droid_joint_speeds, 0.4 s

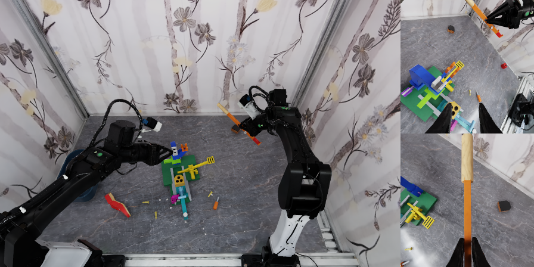R joints -3 106 99 -50 -34 -36, 468 -238 232, 48 53 -70, 70 -71 -6, 8. L joints -27 78 66 -25 28 -15, 317 56 265, 41 -74 -54, -59 -66 46, 30. Camera -128 -65 903, 64 0 -77, 0 -100 0

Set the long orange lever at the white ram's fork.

[0.16, -0.18, -0.04, -0.05, -0.25, -0.11, 1.00, -0.19, -0.03, 0.03, 0.17, -0.26, -0.59, 0.66]
